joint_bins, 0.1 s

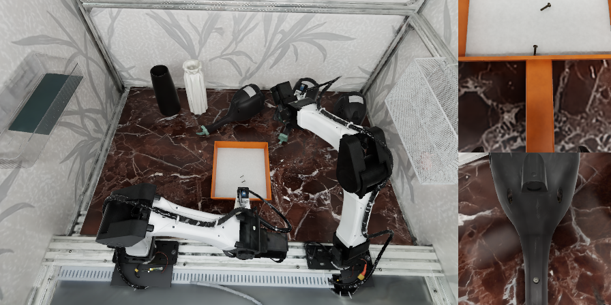R joints 24 116 90 -34 32 41, 486 -188 117, 61 -32 -73, -45 -89 1, 74. L joints -92 98 67 -61 -36 -92, 91 11 93, 59 2 -81, 0 -100 -3, 61. Camera -128 41 832, 53 1 -85, 3 -100 0

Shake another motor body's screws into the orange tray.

124 136 127 141 128 122 204 128 134 123 138 127 127 165
